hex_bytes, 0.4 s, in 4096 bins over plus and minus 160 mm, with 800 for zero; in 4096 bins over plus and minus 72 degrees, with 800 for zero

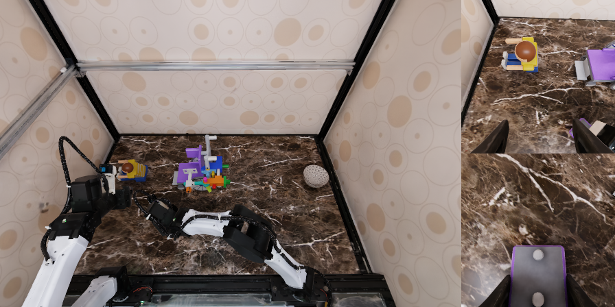R -260 846 357, -42 78 47, 70 -5 71, 55. L -385 676 382, -5 65 76, 100 0 7, 67. Camera 888, 1 77 64, 100 -1 0

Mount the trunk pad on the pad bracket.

3D49D146392476A65C7AD8008008008008008004C1
